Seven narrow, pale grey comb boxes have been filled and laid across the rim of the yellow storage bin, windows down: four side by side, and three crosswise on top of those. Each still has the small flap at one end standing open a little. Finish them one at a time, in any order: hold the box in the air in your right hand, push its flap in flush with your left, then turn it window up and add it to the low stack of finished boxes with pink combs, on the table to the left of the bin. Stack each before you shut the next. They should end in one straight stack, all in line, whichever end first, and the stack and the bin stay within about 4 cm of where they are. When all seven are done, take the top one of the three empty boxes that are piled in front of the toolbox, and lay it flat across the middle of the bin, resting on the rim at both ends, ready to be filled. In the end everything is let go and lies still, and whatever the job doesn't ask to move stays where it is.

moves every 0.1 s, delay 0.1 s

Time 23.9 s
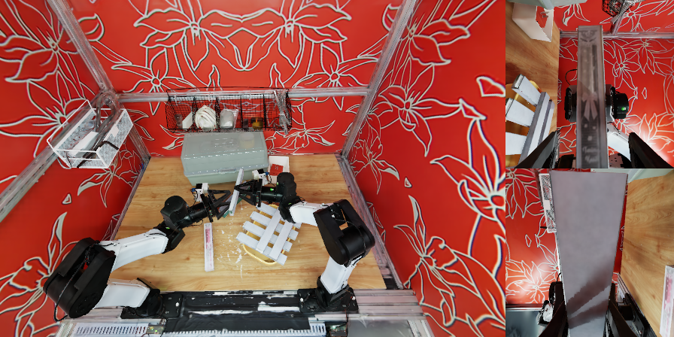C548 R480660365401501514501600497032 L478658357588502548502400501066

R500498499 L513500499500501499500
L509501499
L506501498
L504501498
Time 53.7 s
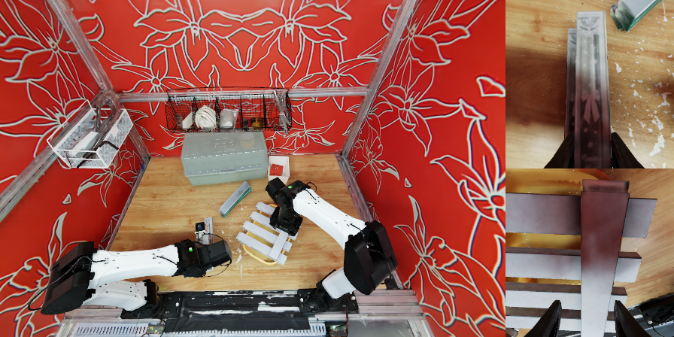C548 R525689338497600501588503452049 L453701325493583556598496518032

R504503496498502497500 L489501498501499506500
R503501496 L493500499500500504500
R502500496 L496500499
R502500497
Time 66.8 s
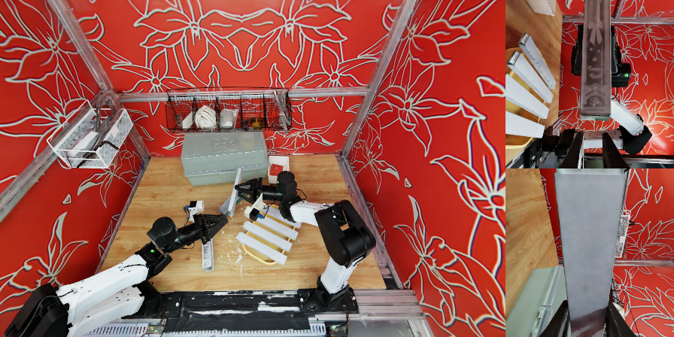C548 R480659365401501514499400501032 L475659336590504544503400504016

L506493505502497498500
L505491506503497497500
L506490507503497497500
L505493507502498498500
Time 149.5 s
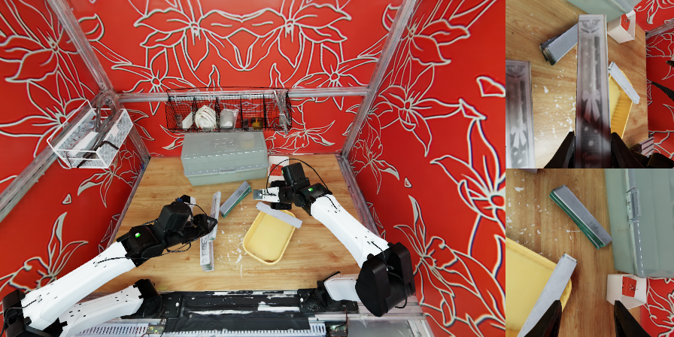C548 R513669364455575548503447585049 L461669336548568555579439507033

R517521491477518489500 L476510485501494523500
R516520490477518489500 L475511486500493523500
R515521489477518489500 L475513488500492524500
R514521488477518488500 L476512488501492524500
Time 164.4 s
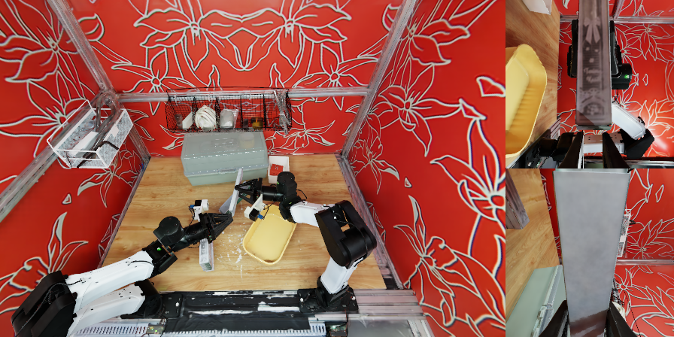C548 R480659365401501514499400502033 L480658337589503545503400502016

L501493506503499498500
L499493507503499498500
L498493508503499498500
L497494509503499498500
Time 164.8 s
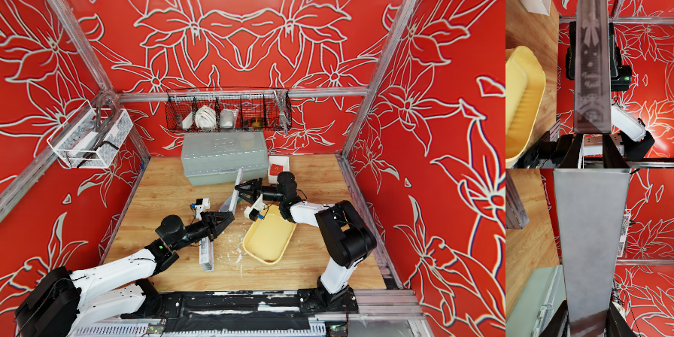C548 R480659365401501515499400502033 L480658338589503545502400502016

L496494510503499498500
L495494511502499498500
L495494511502498498500
L494494513502497498500
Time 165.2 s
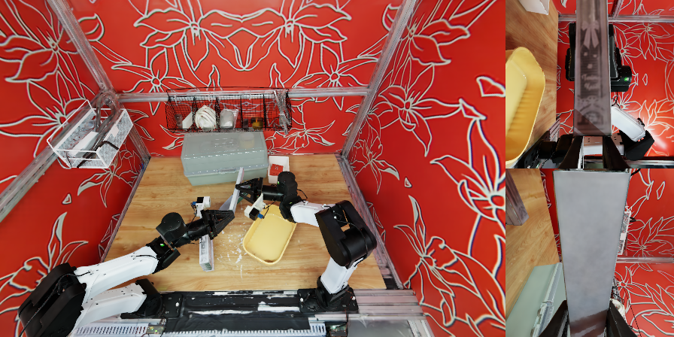C548 R481659366401501516499400502033 L480658339590503543502400502016

R498500497 L493494514502497498500
R498500497 L492494515502496498500
R498500496 L492494517502496498500
R498500495500497500500 L500500500500500500500
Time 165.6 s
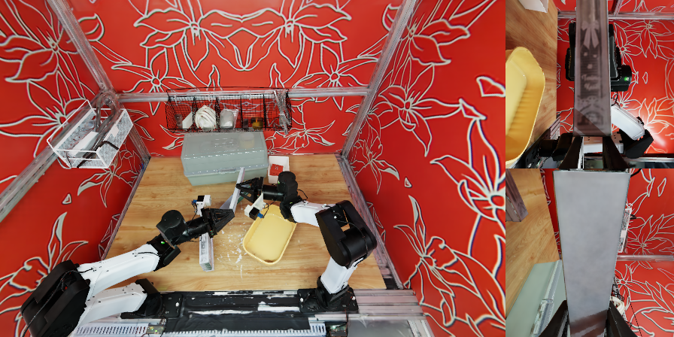C548 R481659367402501518499400502033 L480658340591503541502400502016

R498500495500497500500
R497499494500497500500
R497500495 L498500503
R498500497 L497500504
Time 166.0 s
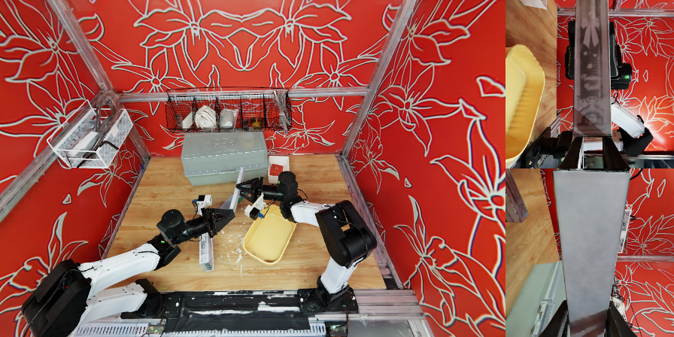C548 R481659366401501517499400502033 L481658340592503539502400502016

R498500497 L497500504
R498499497 L497500504
R498499498 L498500503
R498500498 L498500503
R498500498 L498500503
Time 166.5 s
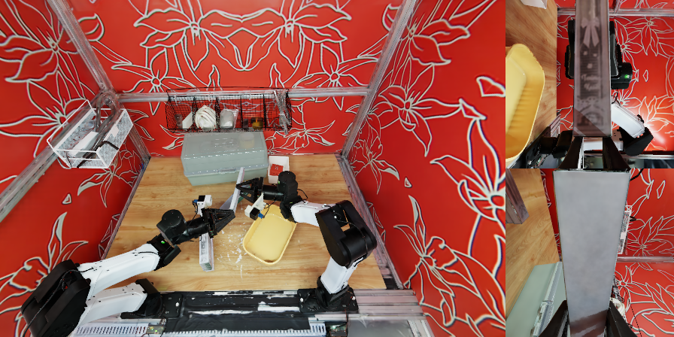C548 R481659366401501517499400502033 L481658340592503539502400502016

R498500498 L498501503
R498500498 L498501503
R499500498 L496501493
R499500498 L494501484
L483501485500499500540
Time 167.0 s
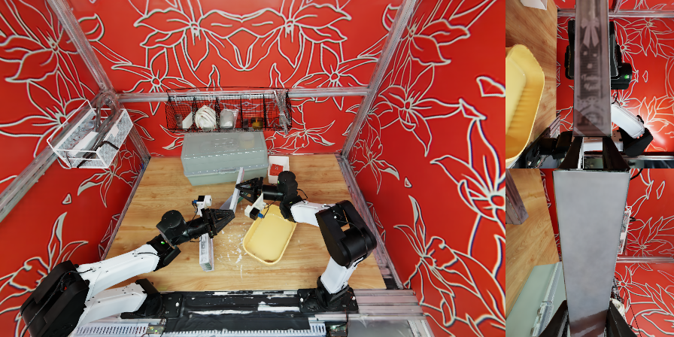C548 R480659365401501515499400502033 L480658339591503540502400502016

R503501503 L473502492500499500540
R506500509500504500500 L476508511498499501532
R506500510500505500500 L484516523496501503512
R506500511500506500500 L501516525495506503506
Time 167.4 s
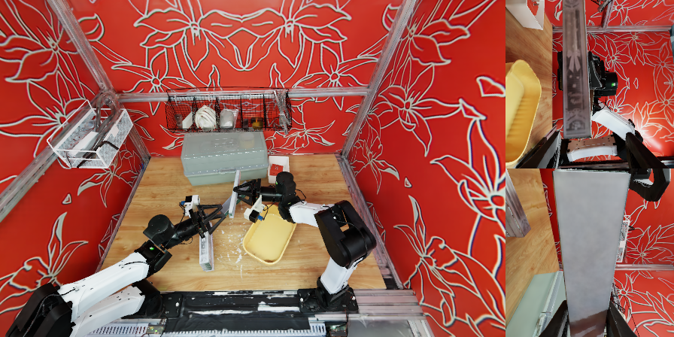C548 R479659362401501510499400502033 L471655341587499550500400498063

R504500510500505500500 L510506523498508501500
R504500508500504500500 L514492516503509498500
R503500507500504500500 L517485510506509496500
R501500504 L518488506505508497500
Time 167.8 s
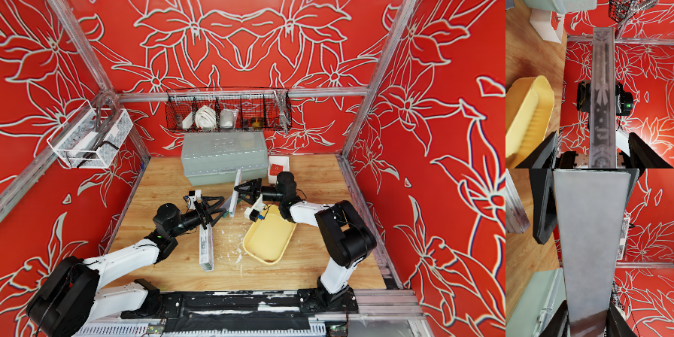C548 R480659364401501513499400502033 L472661353585505552503400505066

R500500502 L518492502503508498500
L516492500502507498500
L514493496502507498500
L514495495501507498500
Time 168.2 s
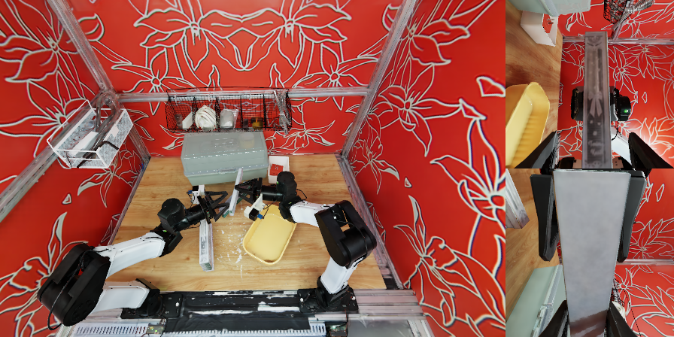C548 R480659365401501515499400502033 L474659356586503551502400503066

L515497494501506499500
L517497494501506499500
L517497494501506499500
L516497495501506499500
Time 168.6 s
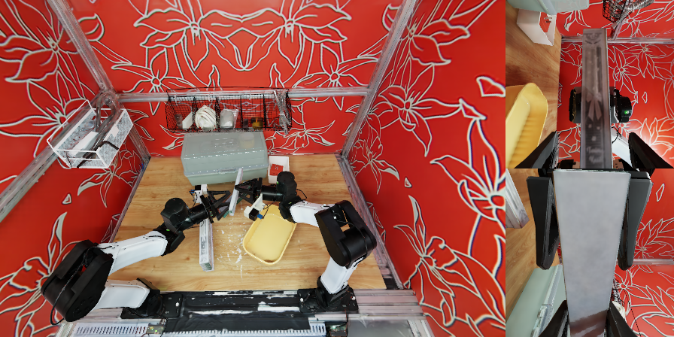C548 R480659365401501515499400502033 L477659357586503552502400502066

L512497495501506499500
L510497494501506499500
L508497493501506499500
L509497492501507499500
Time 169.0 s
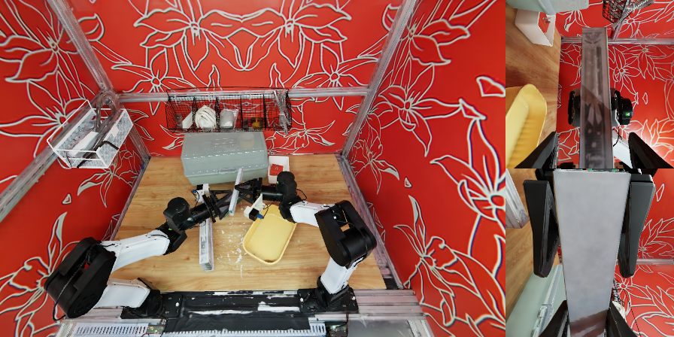C548 R480659365401501515499400502033 L478659357585503552502400502066

L509497492500507499500
L509498492500507499500
L508498493500506499500
L506499493500506499500
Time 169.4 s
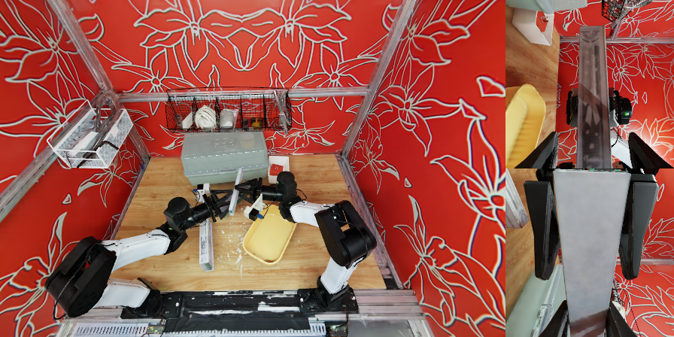C548 R480659365401501515499400502033 L479659357586502551502400502066

L504499495500504499500
L502499497
hold
hold
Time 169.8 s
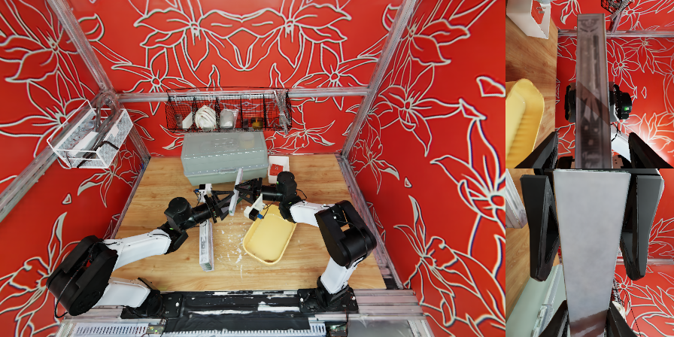C548 R480659365401501515499400502033 L480658356588501548501400501066

hold
hold
L499501500500500500494
L499501500500500500494
L499501500500500500488
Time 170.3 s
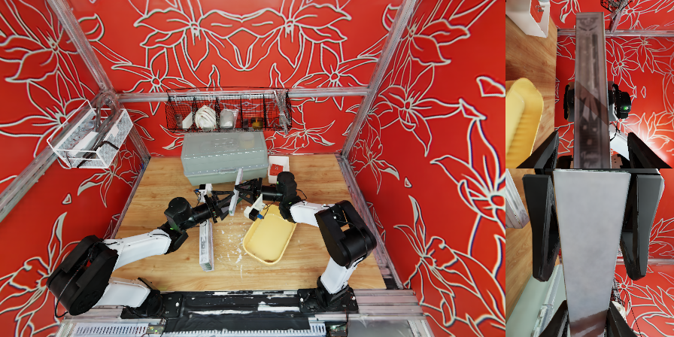C548 R480659365401501515499400502033 L481658356588501547501400501063

L499501500499500501488
L499502500499500501488
L499501500499500501488
L499501501499499501488
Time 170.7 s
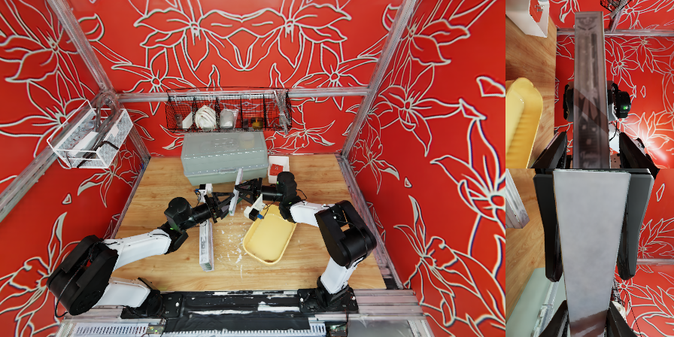C548 R480659365401501515499400502033 L481658355588501547500400501043

L499501500499499501488
L500500500500499500488
L499499501500499500488
L499499501500499500488
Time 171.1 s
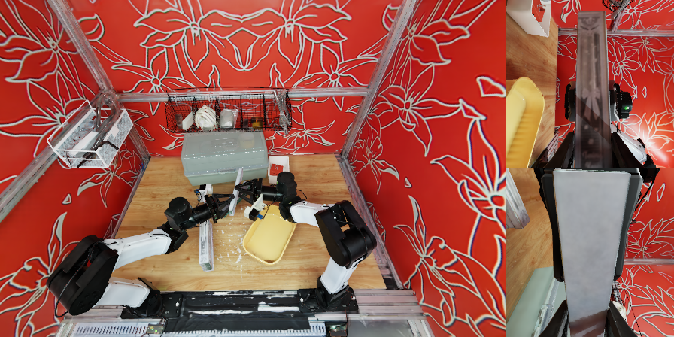C548 R480659365401502515499400502033 L481659355588502547501400502033

L499499500500500500494
L499499500500500500494
R500499500501500501517 L499499500501500500494
R500499500501500500517 L500499500501500500504
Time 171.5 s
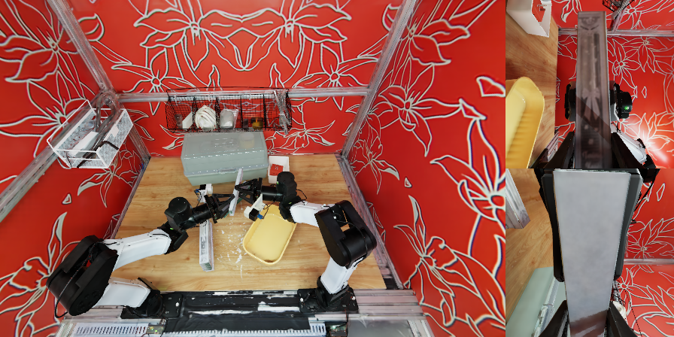C548 R480659365401502515499400502035 L481659355588502547501400502033

R500499500501500500512
hold
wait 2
R509500500496505504500 L494499500501499507500
R517500500491510508500 L488500500501497514500
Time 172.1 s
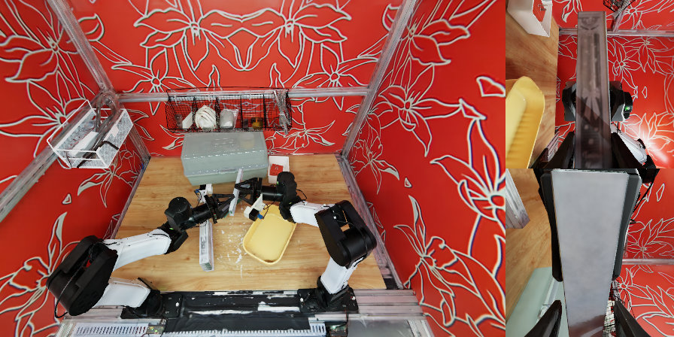C548 R480659365401501515499400502048 L481659355588503547502400503033

R525499501487515511500 L483501497500497519500
R529494506485518514500 L480506497500496523500
R533495511483520515500 L478511496499495525500
R532492512484520516500 L478522492496495528500
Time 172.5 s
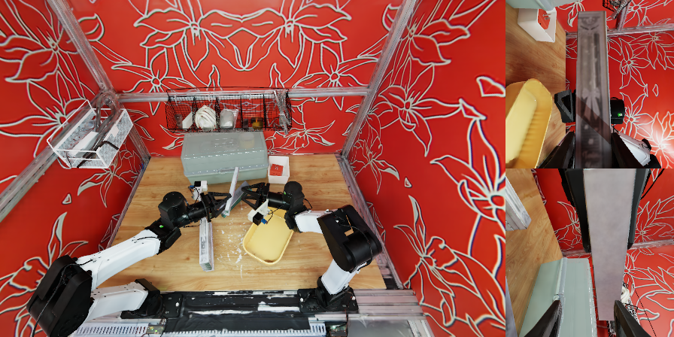C548 R488662363405496530509402517049 L476653353586514549518402497033

R533490512485520516500 L477530489494494529500
R535490513485521516500 L476531486494494529500
R537492514485521516500 L476530483494495529500
R538495515484521516500 L477527480495495529500
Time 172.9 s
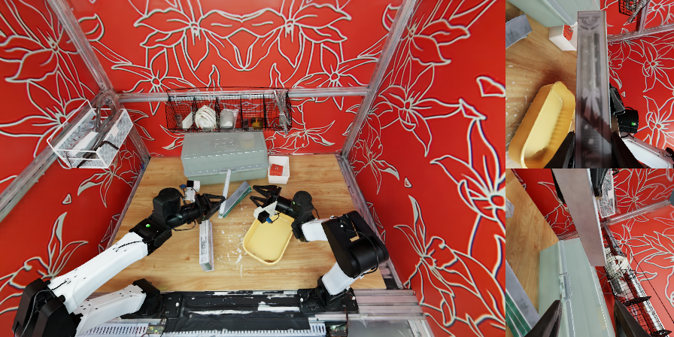C548 R498662365413491548525407528049 L470657350577535554541409501033

R538497516484520516500 L477526478495495529500
R539498516484520516500 L476526477496495529500
R540499516484520517500 L475527477496494529500
R540500515484520517500 L474526477496494529500
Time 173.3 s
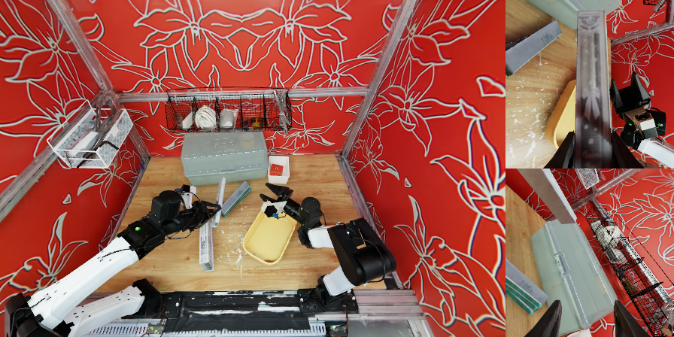C548 R508662368424490564541415535049 L466659343566550555559419503033

R540501515483520516500 L474525477497493529500
R540502515483520516500 L473524479498493529500
R541506515482520516500 L473524480498492529500
R541512515480520516500 L472524481498492529500
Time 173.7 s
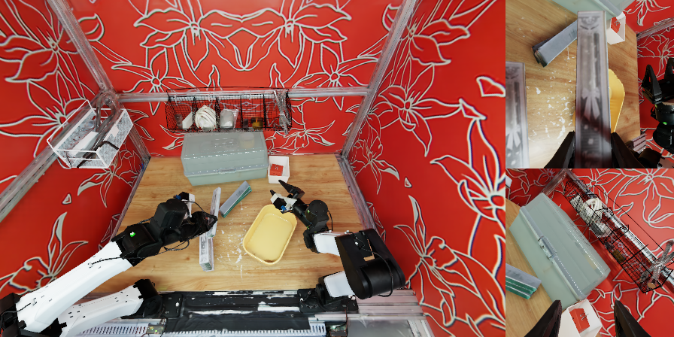C548 R520660372439489578559427535049 L462664335551565556577436505033

R541515515479520515500 L473523483499491529500
R540515514479520515500 L473524485499490529500
R540515513479520515500 L473525487499489530500
R539516513479520516500 L473524488499489529500
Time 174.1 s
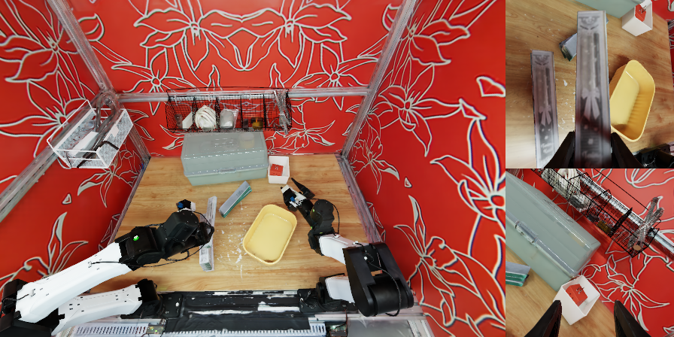C548 R531662375456496590574442534049 L458669328533576556590457506033

R538514512479520516500 L474522491500489529500
R537510513480520516500 L475522492501489528500
R536506511482520515500 L477521495502490528500
R535506510482520515500 L478520497502490527500
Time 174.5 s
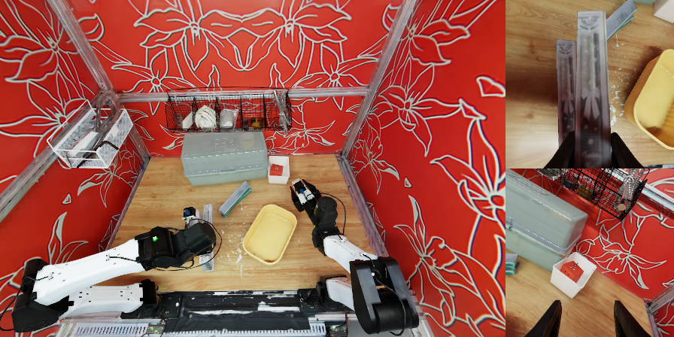C548 R542665377473508596586458528049 L456675324510582556597480511033

R526507507486515511500 L480513500502492521500
R523506505487514511500 L483511501503493515500
R520504504488513510500 L484510502503495509500
R520500504490513510500 L487511501503496508500
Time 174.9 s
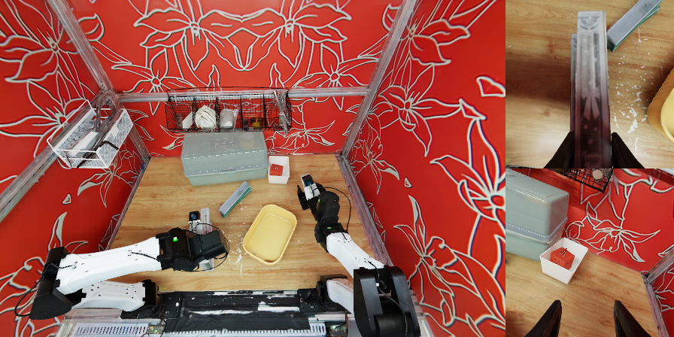C548 R549668378486520597594471520049 L454680324495583556599495516033

R516496504493511508500 L487513501502497508500
R515497503494510507500 L487513500501497508500
R514497503494509506500 L488512500501498507500
R514495503495509506500 L488512500501498507500
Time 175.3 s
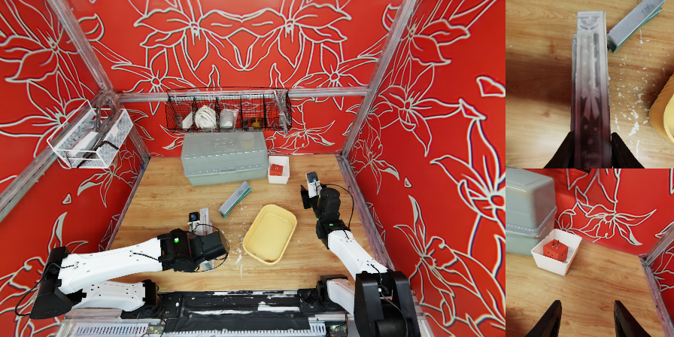C548 R553669379493529596597479514049 L453681324494582557598495517033

R514493503495509506500 L488512500501498507500
R513493503495509507500 L488512500501498507500
R510493503497508505500 L488510500501498507500
R507492503499506504500 L488510500501498507500
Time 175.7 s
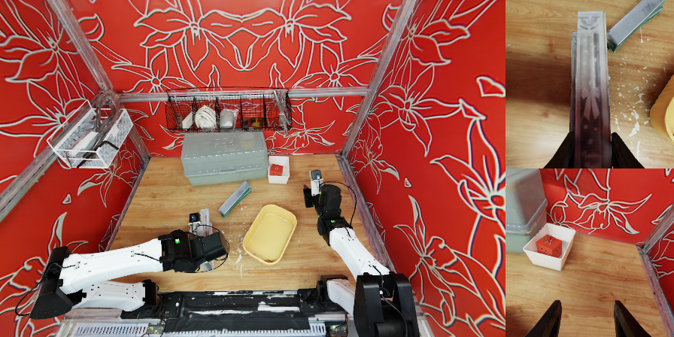C548 R557669379498535594598484508049 L454682324495582557598495517033

R505493503500504502500 L488509500501498508500
R504491503502503502500 L487509500501498508500
R503488504503502501500 L487508500501498508500
R503488505503502501500 L487508500501498508500
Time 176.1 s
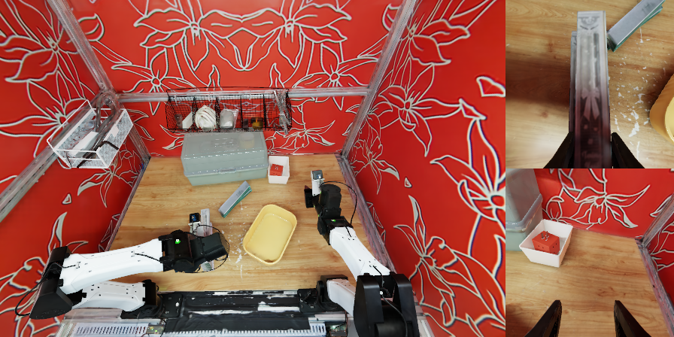C548 R558670378500537593599486506049 L454682324495582557598495517033

R502488504503501501500 L488507500501498507500
R502492503 L491505499500498505500
R501498501 L494502499500499503500
L497500499
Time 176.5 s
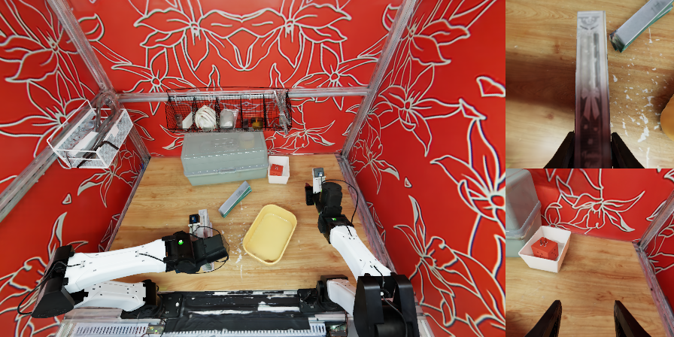C548 R558668379501535594599486504049 L451684324490581558598499518033

hold
hold
hold
hold
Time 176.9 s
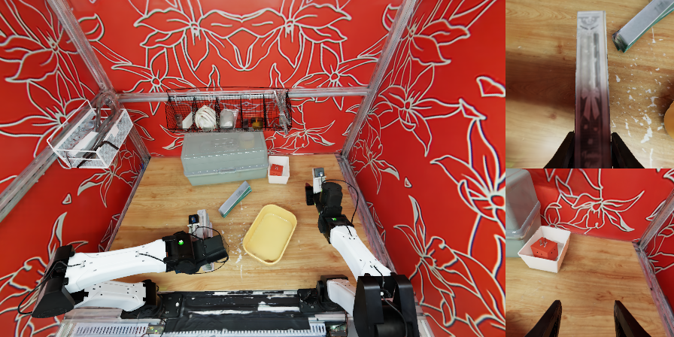C548 R558668379501535594599487504049 L451684324488581558598501519033

hold
L501503499
L502506499
L502507499
L502507500
L503506500
L504505501
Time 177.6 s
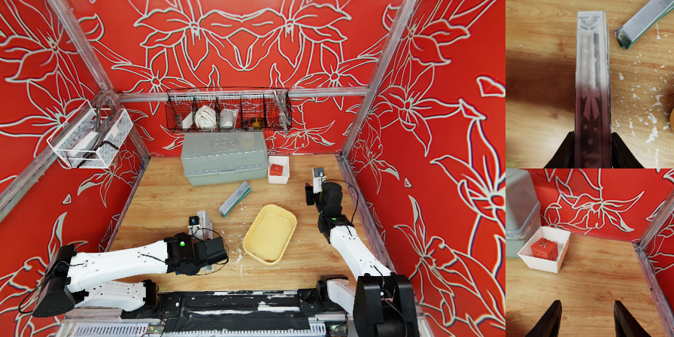C548 R558667379501535594599487504049 L450686324487581557598503518033

L504504501
L504502501
L503501501
L503501501
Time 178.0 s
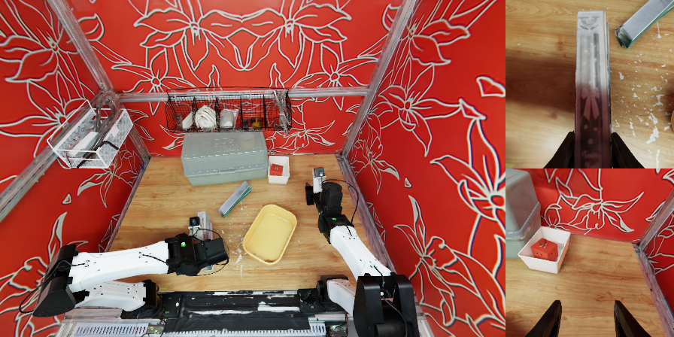C548 R558667379501535594599487504049 L450687324487581557598502518033

L503501501
L502501500
hold
hold
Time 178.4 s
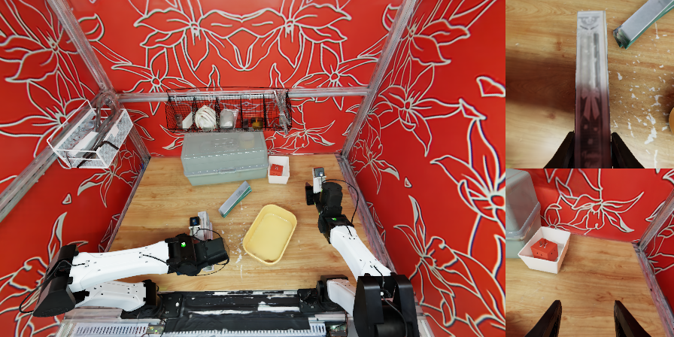C548 R558667379501535594599487504049 L451687324488581558598501519033

hold
hold
L500500500500501500540
L500500500500501500540
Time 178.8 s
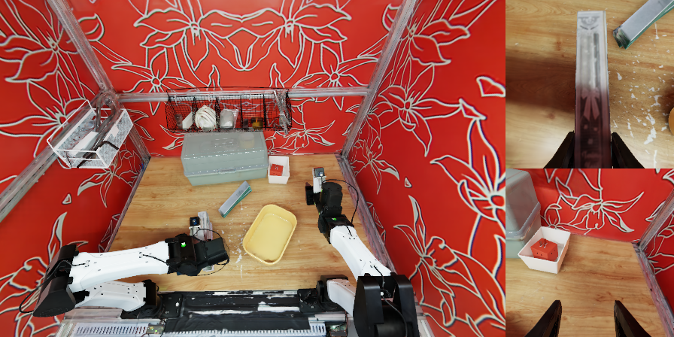C548 R558667379501535594599487504049 L451687324488581558598501519040

L500500500500501500524
hold
hold
hold
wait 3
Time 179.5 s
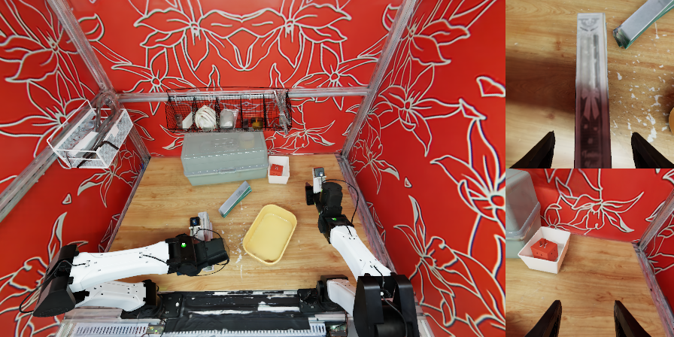C548 R558667379501535594599487504049 L451687324488581558598501518072

hold
hold
hold
hold
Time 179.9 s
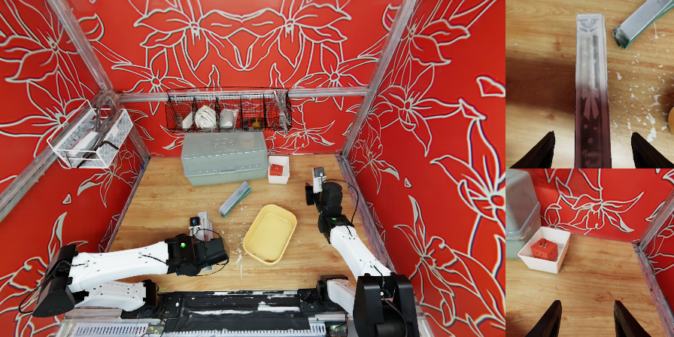C548 R558667379501535594599487504049 L451687324489581558598501518072

hold
L500496500
L500492500
L500483500
L501475500
L505469510500505499500
L506468519499511500500
L507474530499516501500
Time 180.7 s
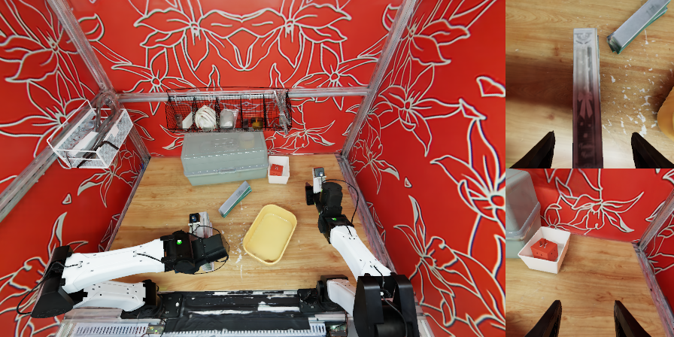C548 R558667379501535594599487504049 L452681325491580559599499515072

L510478537498519502500
L513486527499516501500
L519489530499517499500
L522492535499518498500
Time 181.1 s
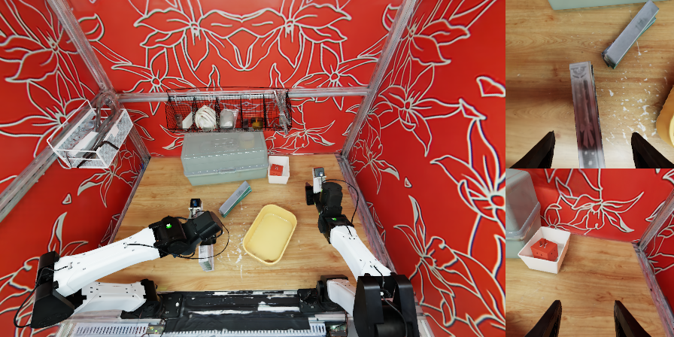C548 R558667379501535594599487504049 L451676334495581558600503504072

L520493537499515498500
L523494540500516497500
L526495542501518496500
L525496542501517496500
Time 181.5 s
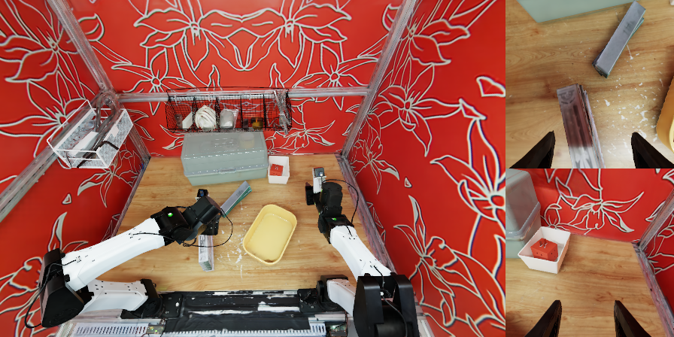C548 R558667379501535594599487504049 L453676344501583556599505491072

L526497545501517495500
L528498547502518495500
L526498545502517494500
L526501545503517494500
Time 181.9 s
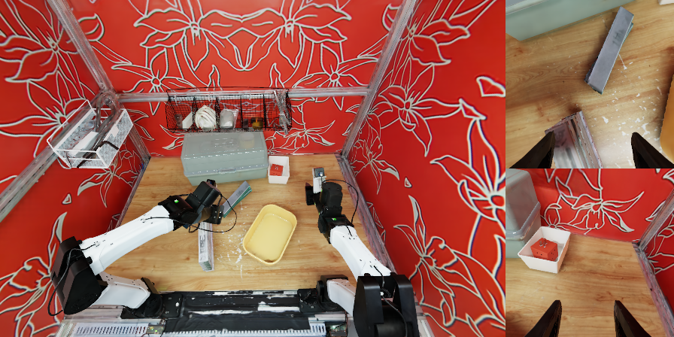C548 R558667379501535594599487504049 L456679356507584554597505478072

L527502546503518494500
L525501542503516494500
L524503540503516494500
L522502535504516494500
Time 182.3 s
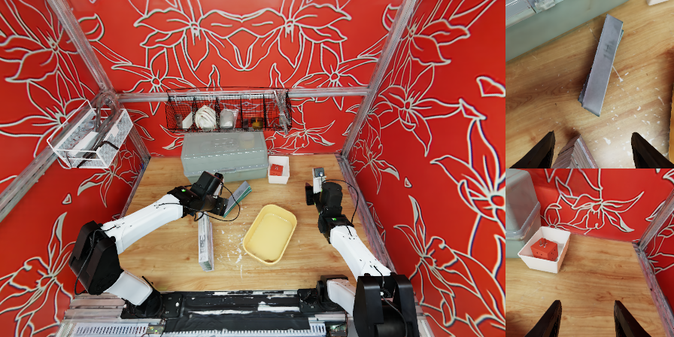C548 R558667379501535594599487504049 L460683367515585551594504465072

L521502533504514494500
L519500528504512494500
L518500524504511494500
L516499521504509494500
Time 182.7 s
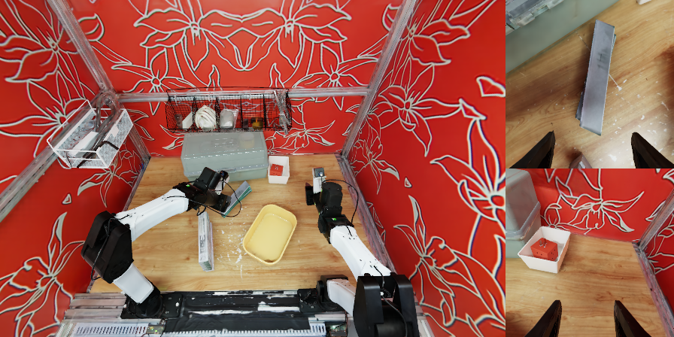C548 R558667379501535594599487504049 L463687373521585548589504454072

L514499520503508494500
L513499520503507494500
L513498519503507494500
L513498519503506494500
